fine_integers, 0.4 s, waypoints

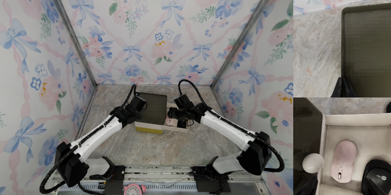R 305 -105 175, 47 19 -86, -4 -97 -24, 74. L 309 151 223, 69 -1 -72, -14 -98 -11, 5. Camera -112 85 859, 64 -1 -77, 0 -100 1
30517,-10465,17533,-28296,1431,-6916,7379,30948,15118,22319,-28573,2631,-11449,462

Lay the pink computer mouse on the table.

30874,-9524,12647,-28166,1309,-5696,6926,30948,15117,22320,-28572,2635,-11448,0
